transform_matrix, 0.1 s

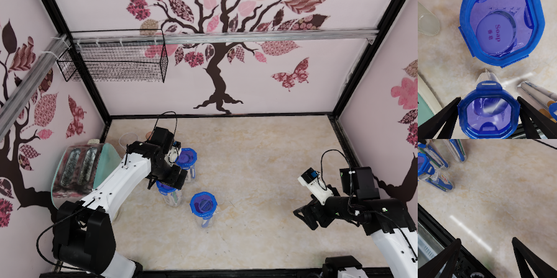R 181 -229 190, 44 40 -80, 61 -79 -7, 83. L 311 201 140, 25 -11 -96, -37 -93 1, 91. Camera -125 51 882, 64 1 -77, -1 -100 -2
right matrix: 0.666 0.606 0.436 0.181 0.457 -0.793 0.403 -0.229 0.589 -0.069 -0.805 0.190; gripper: 0.083
left matrix: 0.896 -0.370 0.245 0.311 -0.354 -0.929 -0.107 0.201 0.267 0.009 -0.964 0.140; gripper: 0.091

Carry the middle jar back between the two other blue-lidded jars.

right matrix: 0.547 0.727 0.415 0.170 0.504 -0.682 0.530 -0.209 0.668 -0.081 -0.740 0.190; gripper: 0.082
left matrix: 0.903 -0.370 0.219 0.303 -0.358 -0.929 -0.092 0.204 0.238 0.004 -0.971 0.140; gripper: 0.092
